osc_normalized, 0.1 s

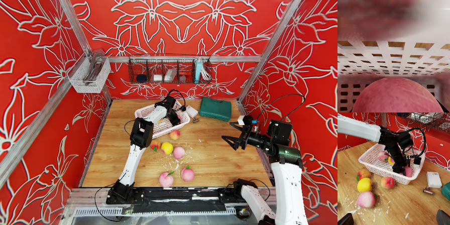R 212 -210 327, 60 74 -31, 78 -63 0, 88. L 494 6 38, 23 -44 -87, -91 -42 -3, 68. Camera -132 74 869, 65 -1 -76, -1 -100 0

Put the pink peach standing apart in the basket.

[0.000, 0.000, 0.000, 0.000, 0.000, 0.000, -0.78, -0.002, 0.000, -0.007, 0.004, 0.004, -0.002, 0.45]
